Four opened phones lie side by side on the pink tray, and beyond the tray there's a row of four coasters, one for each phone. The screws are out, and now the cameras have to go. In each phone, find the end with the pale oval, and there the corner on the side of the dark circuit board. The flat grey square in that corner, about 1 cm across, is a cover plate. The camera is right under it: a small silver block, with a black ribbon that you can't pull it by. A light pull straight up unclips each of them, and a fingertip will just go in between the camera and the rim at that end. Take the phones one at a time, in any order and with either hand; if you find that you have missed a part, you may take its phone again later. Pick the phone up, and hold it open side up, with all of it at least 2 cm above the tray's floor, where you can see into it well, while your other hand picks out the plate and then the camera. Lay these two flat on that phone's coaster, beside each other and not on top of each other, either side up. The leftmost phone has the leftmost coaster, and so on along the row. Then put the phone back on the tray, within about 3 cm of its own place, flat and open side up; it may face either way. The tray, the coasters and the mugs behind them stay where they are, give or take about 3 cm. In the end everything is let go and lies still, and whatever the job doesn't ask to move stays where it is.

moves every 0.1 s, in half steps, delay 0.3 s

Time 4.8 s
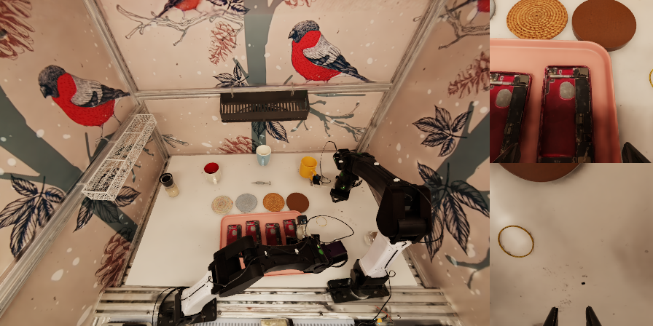C548 R590694366499600506549496587021 L543701327497572569600499505078

hold
L502496501
L502496501
L502496501
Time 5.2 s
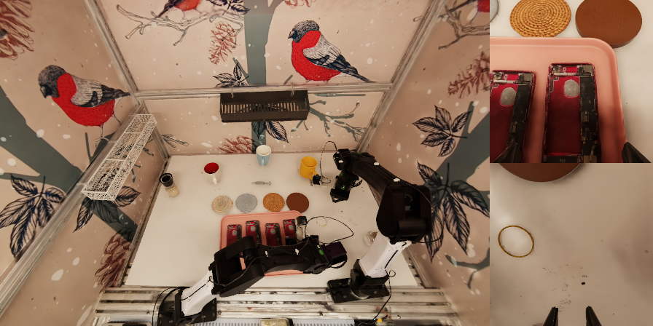C548 R590694366499600506549496587021 L542702327495573569600502505078

L501496504
L501498504
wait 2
L500510500
L499522496
L498532494499500498500
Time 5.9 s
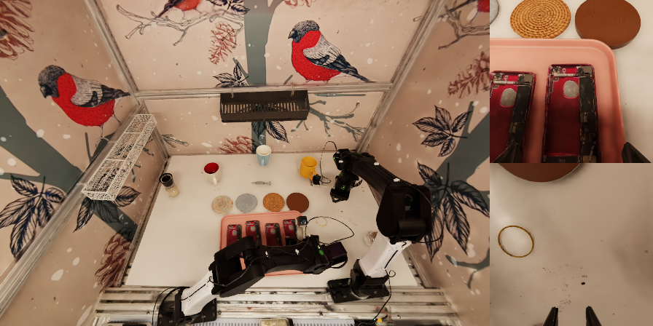C548 R590694366499600506549495587021 L543702327495572569600502505078

L494540493
L492540492
L494534493
L497530495
L495530495
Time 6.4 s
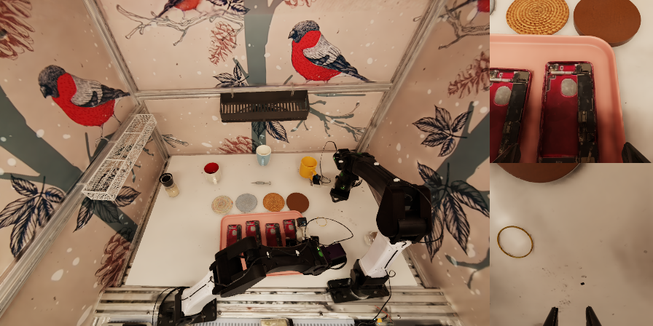C548 R590694366499600506549495587021 L543704327496572569600500505078

L493532496
L492530494
L493522496
L493516496
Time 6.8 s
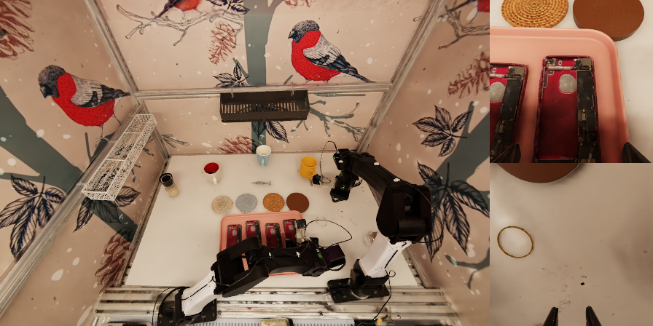C548 R590694366499600506549495587021 L543707327497572570600500505078

L492514494
L490514494
L490514494
L493512496
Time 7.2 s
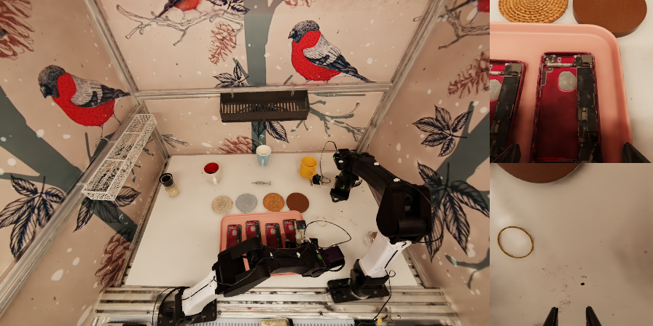C548 R590694366499600506549495587021 L543709327497572570600500505078

L497506497
L499504498
hold
hold
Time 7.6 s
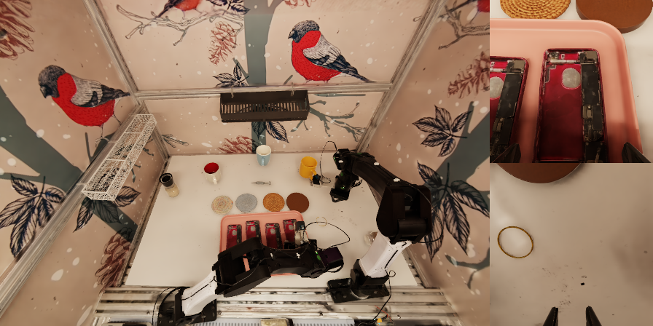C548 R590694366499600506549495587021 L542710326496572569600501505078

hold
L498508499
L498514499
L498518499
L501520498
L501516498498498499500
L504510499
L502504499
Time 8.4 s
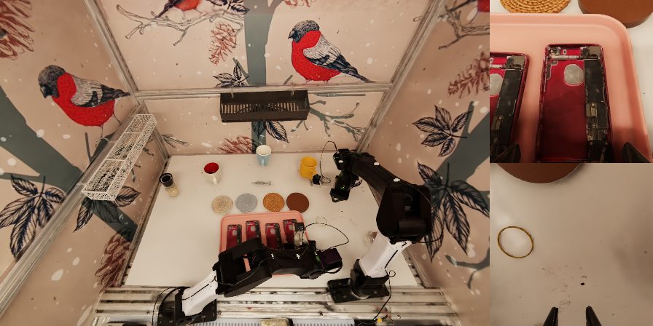C548 R590694366499600506549495587021 L542712326495572569600501505078

L502502499
L504502499
L502502499
hold
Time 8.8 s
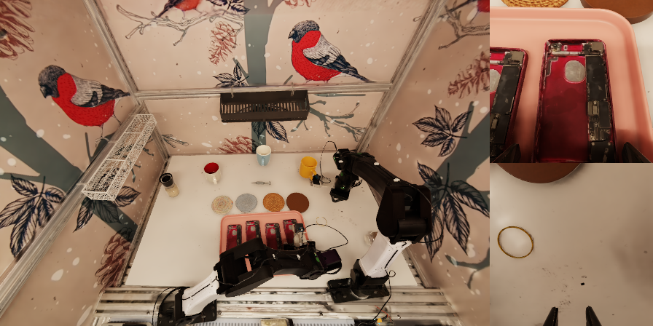C548 R590694366499600506549495587021 L542714326495572569600501506078

L502502499
L504502499
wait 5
L500502500498502501460
L499502498498502501460
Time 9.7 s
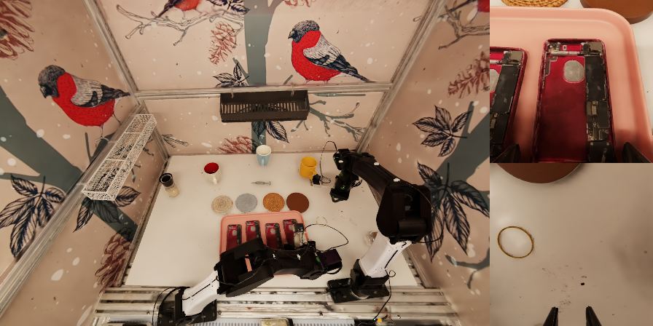C548 R590694366499600506549495587021 L542714326495572569600501506078

L499502498498502501460
L499502498500500500460
L498502499500500500460
L500496500
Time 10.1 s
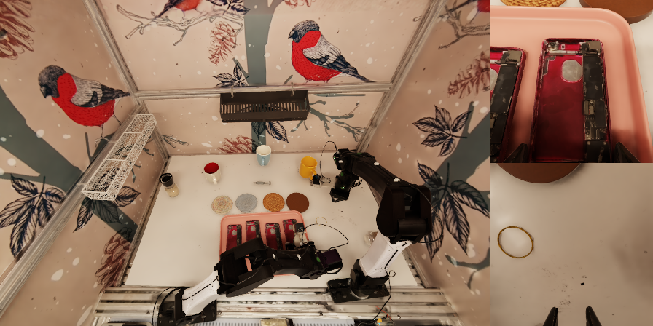C548 R590694366499600506549495587021 L542714326495572569600501506066

L502490499499500498490
R474498488 L504476501500500494490
R447498479 L509462502502500491490
R408494464501498502500 L502442499502502491490
R387488453 L497420497502506491490
R375480450505504505500 L462416481502514493490
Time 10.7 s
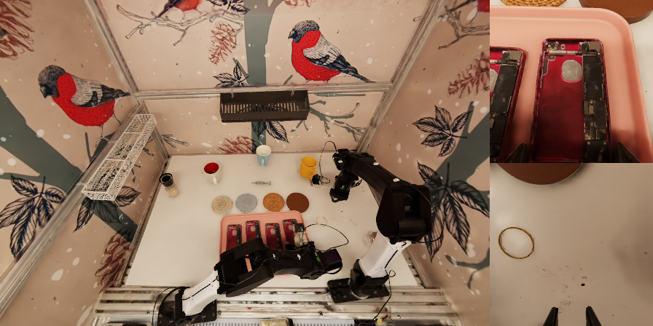C548 R590694366499600506549495587021 L542714326495572569600501506066

R375480448508508506500 L425416468507524494490
R376484445506510507500 L402426457509530496490
R377486447503512505500 L410432455510534491490
R373486450503514505500 L421438458511534487490
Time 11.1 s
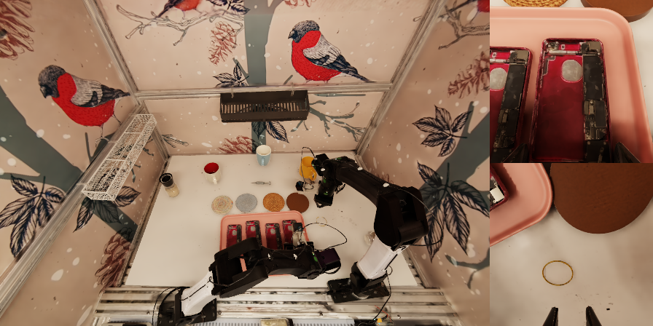C548 R569694359498600505541496591021 L538710323498575566600501502066

R372484453506514507500 L423444460513534486490
R371482457506514507500 L422448460513534486490
R370488459503514505500 L419450459513534488490
R371494457501514504500 L420454461513534488490
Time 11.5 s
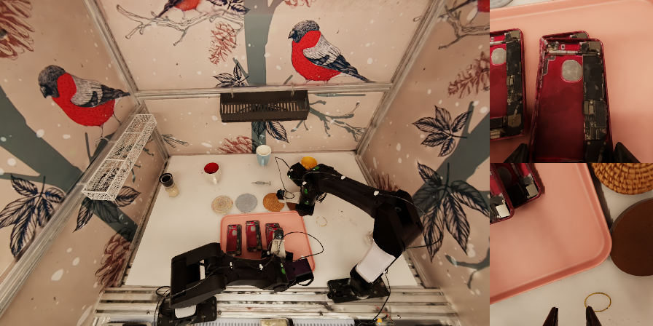C548 R550693350496600506538496592021 L519706315505576565599504488066

R375496450501514504500 L422456460512532491490
R392502441501514504500 L437462471512526491490
R404506434503512503500 L449470478511520495490
R434512443502514501500 L469478492510512497490
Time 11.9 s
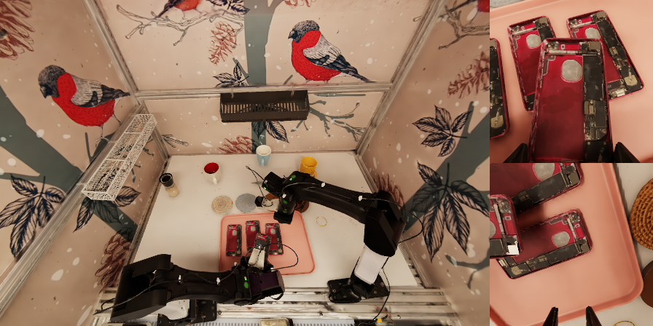C548 R525690341492599508537495593021 L500702306520575563595502468066

R453514454502514501500 L484484500508506500490
R471510476505514503500 L493484506508502498490
R480510487505512503500 L498484507507500496490
R488510495504510501500 L500482508509498496490
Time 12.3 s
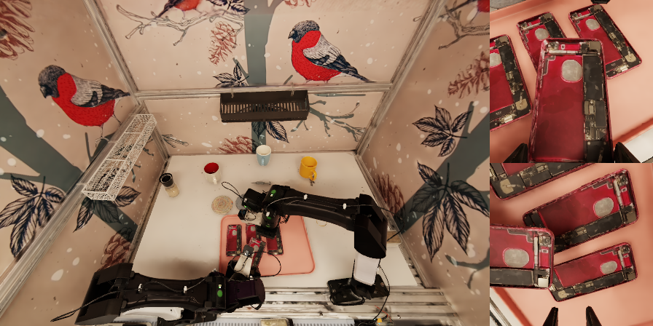C548 R511692328492599507536496593021 L492700302528574561591500458066

R496510499504508499500 L500482508509498494490
R501510504504508499500 L500482508509498494490
R501510504504506499500 L500486508509496496490
R501508504504506499500 L500490508508496498490
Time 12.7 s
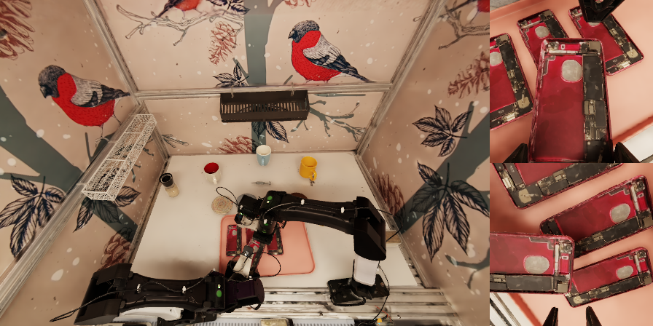C548 R508692325491599508539497592021 L492700301528574561590501457066

R501506504 L502494506
R501506504 L501498504
R501504504
hold
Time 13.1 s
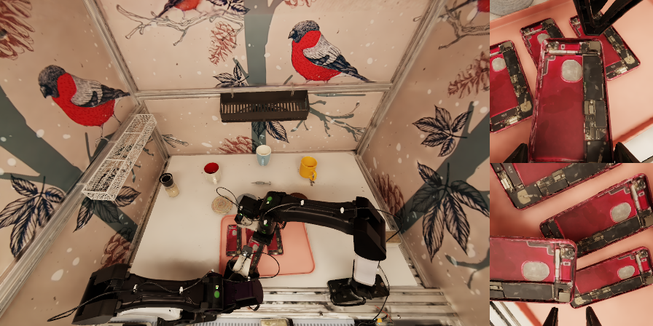C548 R508693325491599508541496591021 L491698302529572563590501457066

L504498499
L504498499
L504498499
L504498499
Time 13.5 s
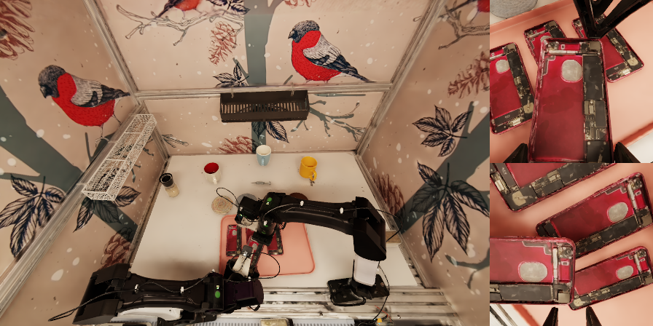C548 R508693325491599510542495591021 L491698302528571564591503458066

hold
hold
hold
R497504497
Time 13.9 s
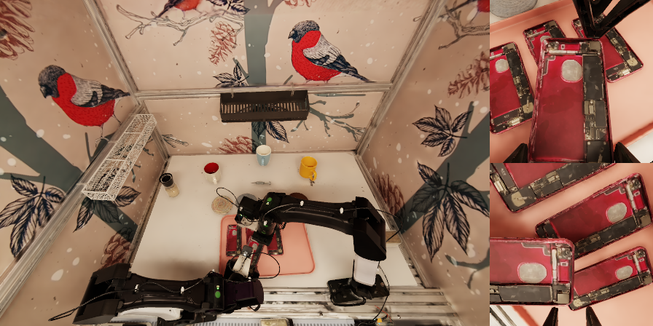C548 R508693325491599510542495590021 L491698302528571564591502458066

R492508494
R490510494
R490512494499502498500
R491516496
R491514498
R491510498
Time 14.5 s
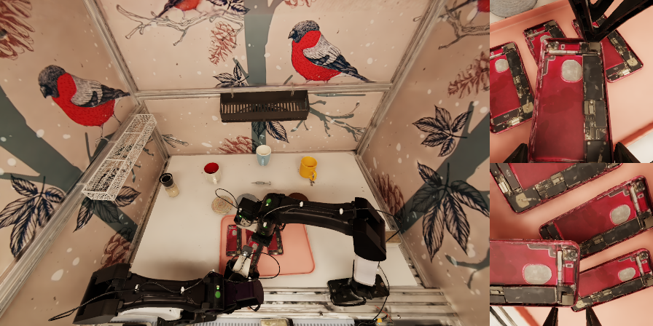C548 R507694324491599510542495591021 L491698302528571564591502458066

R492506502
R494504502
R497504503
R497504503
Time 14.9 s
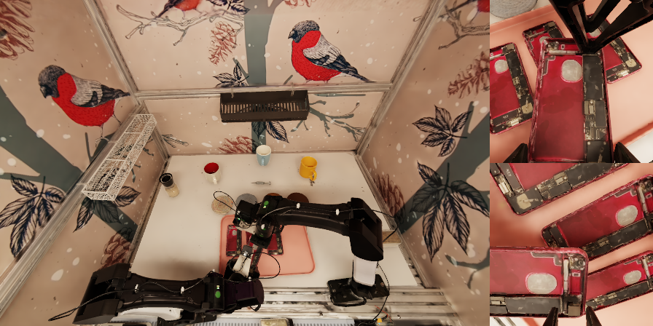C548 R506695324492599510542495591021 L492698302529571564591501458066

R497502503
R497502503
hold
R497498503
R497496503
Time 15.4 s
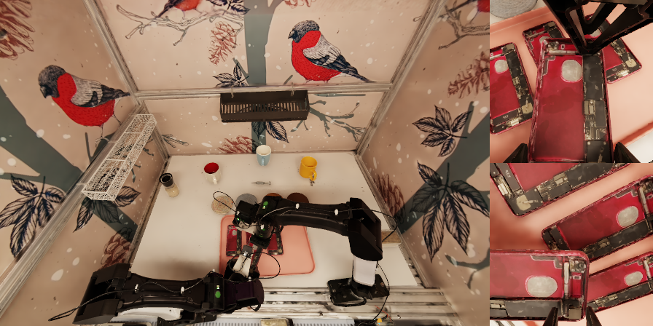C548 R506696324492599510542495590021 L492698302529571564591501458066

R496496501
R498496501
R498496501
hold
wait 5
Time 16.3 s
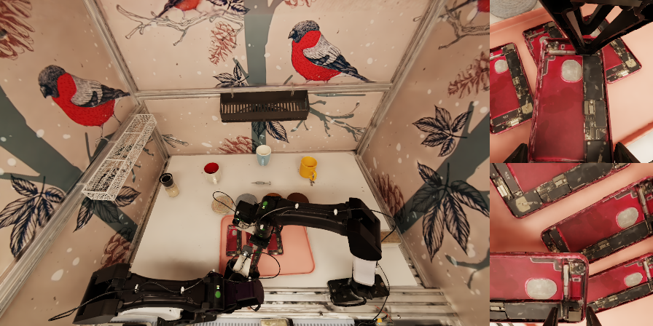C548 R505696324492599510543495590021 L492698302529571564591501458066

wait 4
R500500500500502500492
R502500499500502500492
R502500499500502500495
hold
R502506499
R504512499497500497500
R504512499
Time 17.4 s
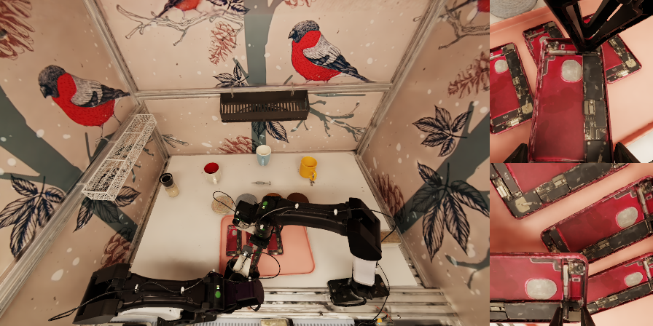C548 R505696324492599510543495590014 L492698302529571564591501458066

R504512499
R504512499
R504512499
R504512499
R504512499
R504510499
R502506499
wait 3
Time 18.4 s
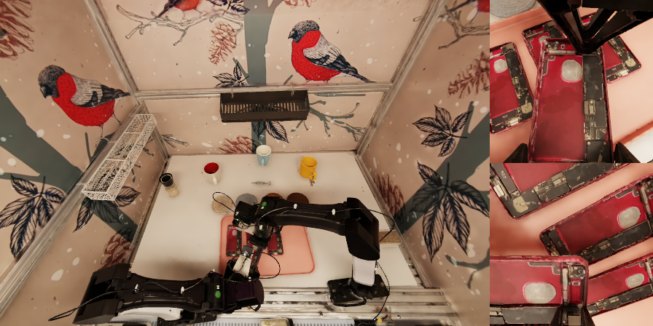C548 R505697324493599509544495590013 L492698302529571564591501458066

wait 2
R500500500500498500495
R500500500500498500495
R500500500500500500495
R499500498500500500495
R499500498500500500495
hold
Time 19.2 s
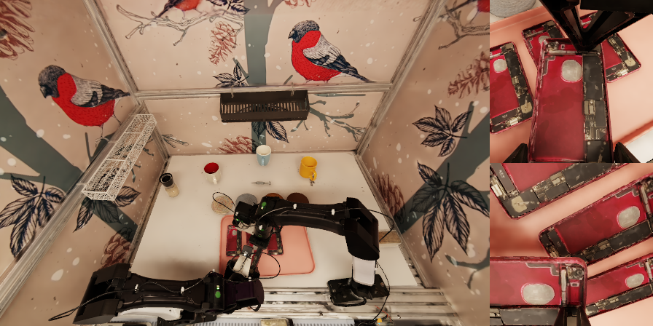C548 R506697324494599510543494590007 L492698302529571564591501458066

hold
hold
R502500499500500500508
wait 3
R500494500501500502500
R500488500501500504500
R500488500
R500488500
R500488500
R500488500
R500488500
R500488500
R500490500
R500494500
hold
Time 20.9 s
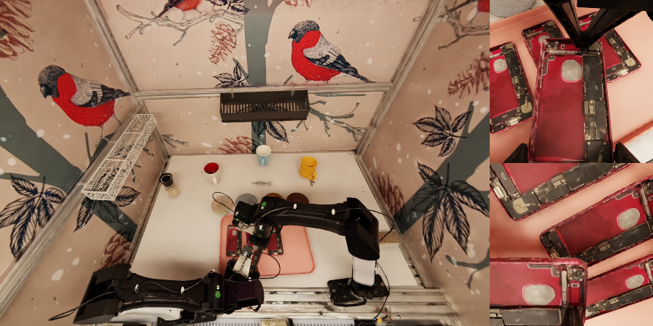C548 R505697324493599510543494590000 L492698302529571564591501458066

hold
hold
hold
hold
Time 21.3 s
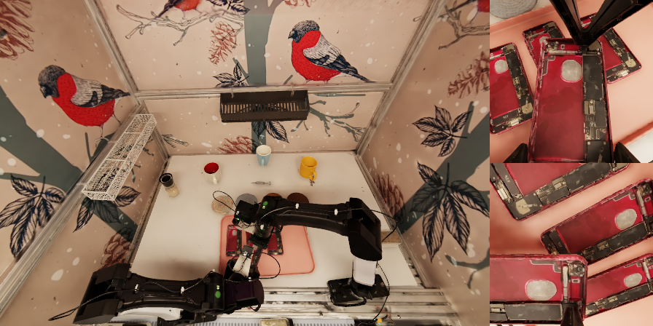C548 R505696324491599510544495590000 L492698302529571565591502458066

R500500500500500500521
R500500500500500500521
R500500500500500500512
hold
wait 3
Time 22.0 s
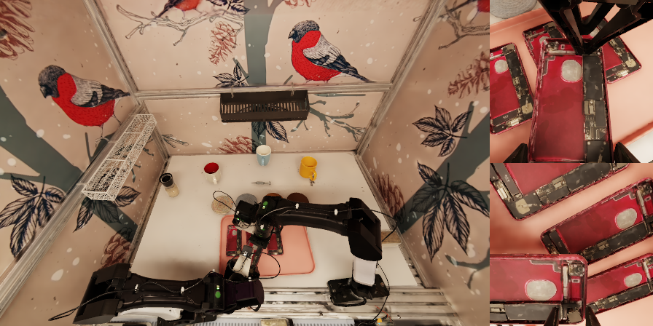C548 R505696324492599510544495590020 L492698302529571565591502458066

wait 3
R502500499500500500492
R504500499500500500492
hold
hold
R500502500500500500500
R500510500499500498500
R500510500
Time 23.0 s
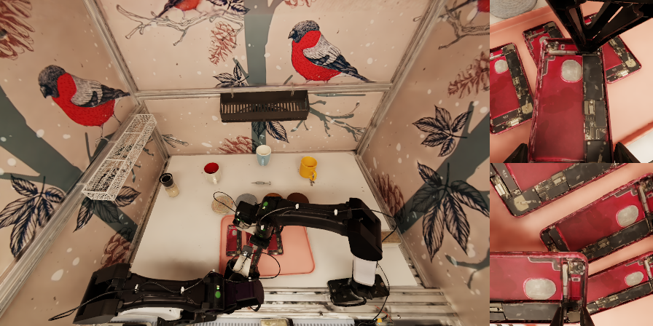C548 R506696324492599510543494590013 L492698302529571565591502458066

R500508500
R500508500
R502508499
R502508499
R500508500
R498506501
R498504501
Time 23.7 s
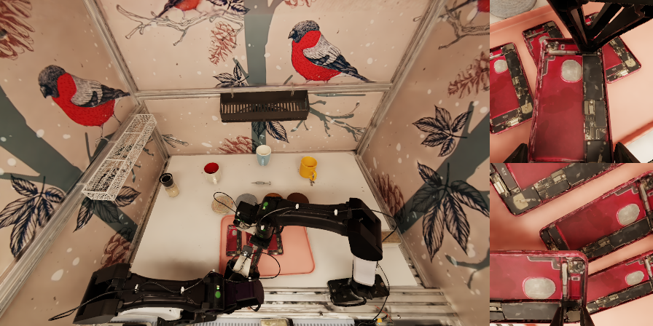C548 R506697324493599510543494590013 L492698302529571564591501458066

R500504500
R500504500
R500504500
R500504500
R501504502
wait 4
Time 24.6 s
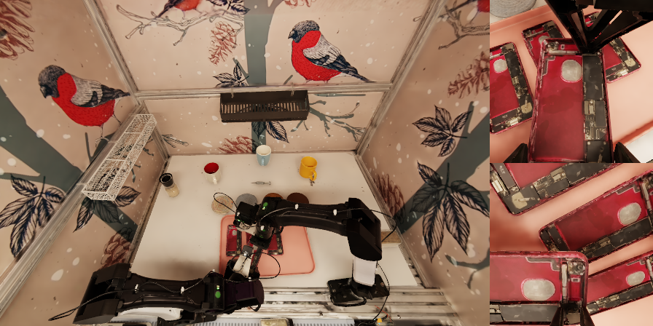C548 R506697323493599509543494590013 L492698302529571564591501458066

R500500500500500500495
R500500500500500500495
R498500501500500500495
R498500501500500500495
R500500500500500500495
R498500501500500500508
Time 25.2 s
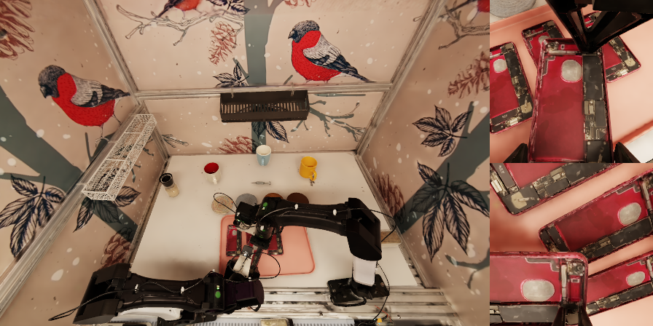C548 R506697324493599509543494590010 L492698302529571564591501458066

hold
hold
hold
R498492501
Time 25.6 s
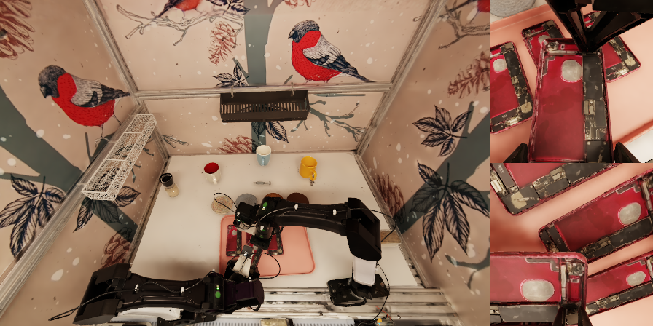C548 R506698323493599509543494590010 L492698302529571564591501458066

R498486501501500504500
R496486501
R496486501
R496486501
R497486503
R497486503
R496486501
R496486501
R496486501
R497486503
R498488501
R498488501
R498490501
R498494501
hold
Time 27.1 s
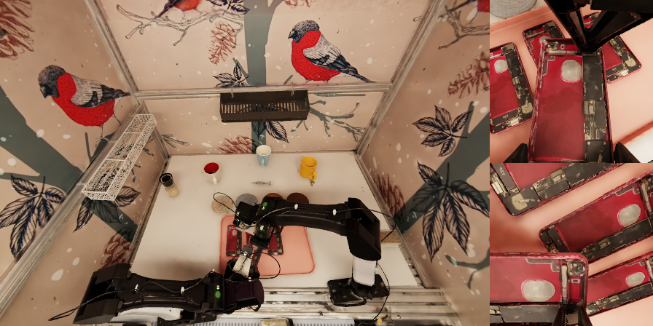C548 R506697324493599510543494590010 L492698302529571564591502458066

R501504498
R501504498
R501504498
R501504498
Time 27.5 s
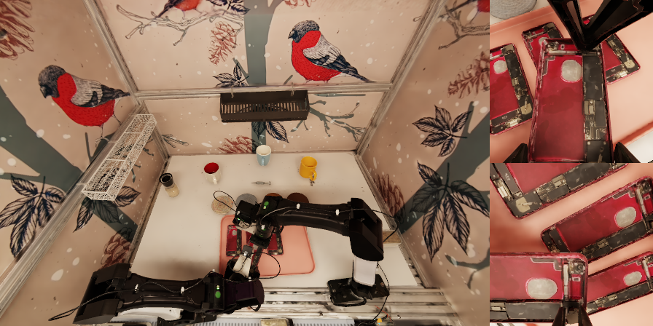C548 R506696324491599510544495590010 L492698302529571565591501458066

R502504499
R502504499
hold
hold
R502504499
R502504499499500498514
R502504499499500498511
R502504499499500498506
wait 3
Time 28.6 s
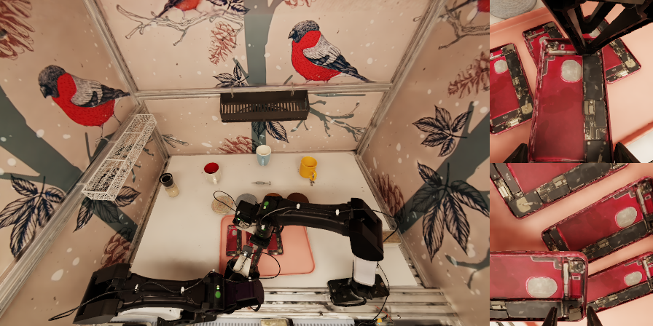C548 R506696324491599510544495590022 L492698302529571565591501458066

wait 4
R500502500500500500491
R500502500500500500491
R502504499
R502506499
R504512499499500496500
R506518498498500494500
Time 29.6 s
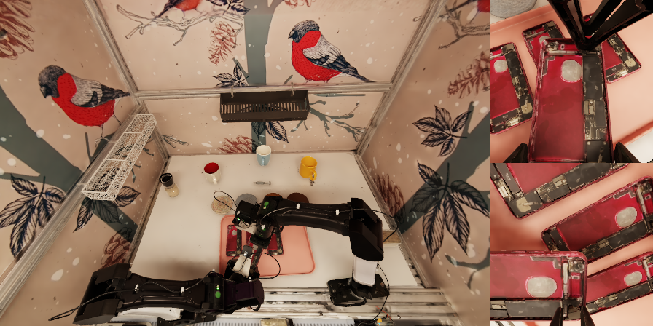C548 R506696324491599510544495590013 L492698302529571564591501458066

R505518497498500494500
R506514498
R506510498
R506508498
R506508498
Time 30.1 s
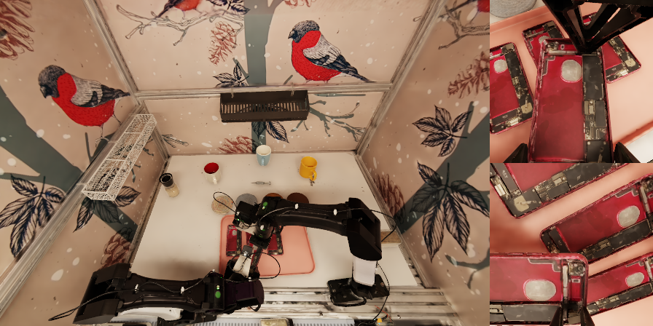C548 R506697324492599510543495590013 L492698302529571564591501458066

R504508499
R504506499
R502504499
hold
hold
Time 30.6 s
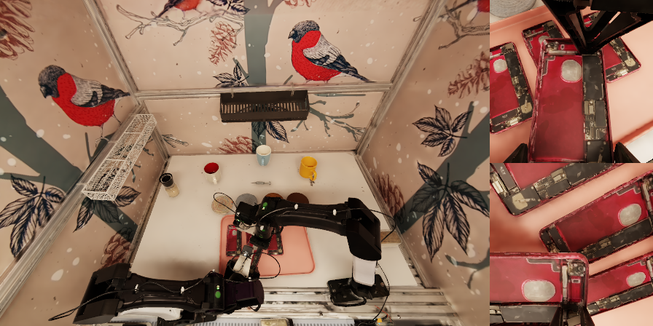C548 R506697323493599509543495590013 L492698302529571564591501458066

hold
R500502500499500498495
R502502499499500498495
R500500500500500500495
R498498501500500500495
R498498501500500500495
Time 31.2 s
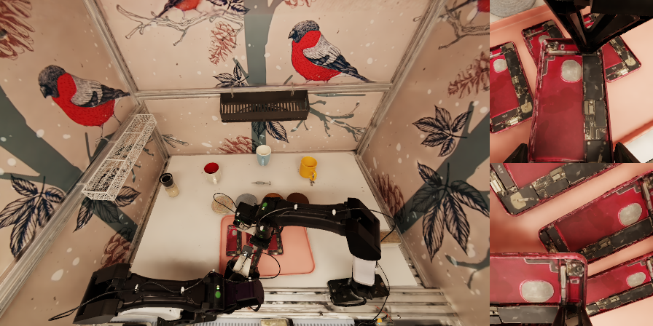C548 R506698324494599509543494590010 L492698302529571564591502458066

R498498501500500500508
hold
hold
hold
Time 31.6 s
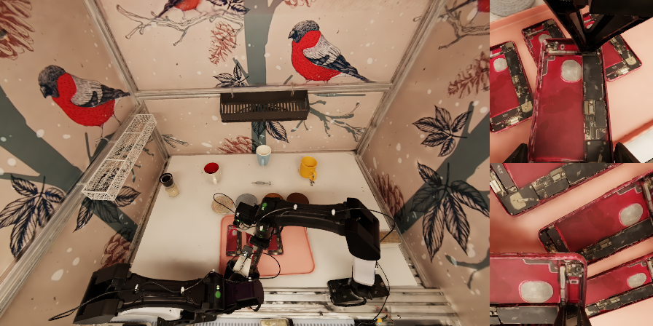C548 R506698324494599509543494590009 L492698302529572564591502458066

hold
hold
hold
hold
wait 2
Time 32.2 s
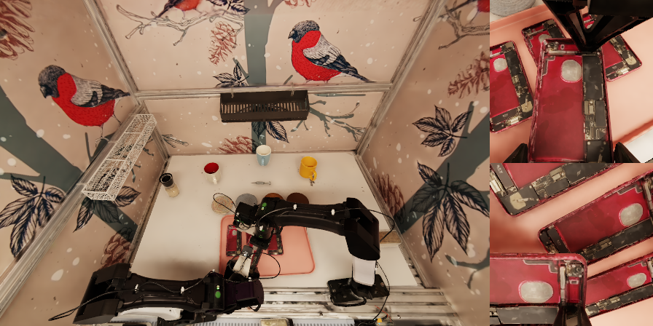C548 R506698324494599509543494590010 L492698302529572564591502458066

R498490501
R498484501
R498472501
R498464501
R499448498
R505438497 L496504499
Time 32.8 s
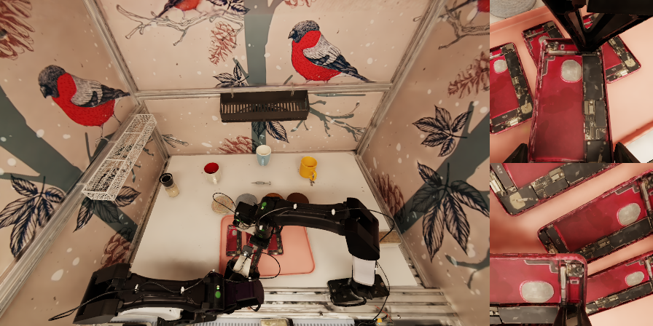C548 R506697324494599510543494590010 L492698302529571564591501458066

R524446512 L496504499
R541458529498502499500 L496504499
R568482557499504496500 L496504499
R583490582499506498500 L496504499
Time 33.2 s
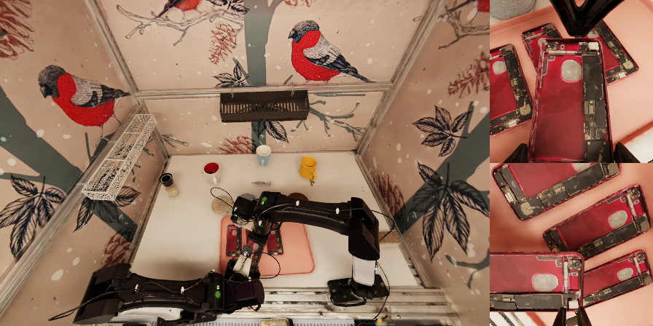C548 R504690325492599510543494590010 L492698302530570565591500458066

R591498594502504501500 L496504499
R591504594502502501500 L497504497
R584508594503498503500 L497504497
R580510595505496505500
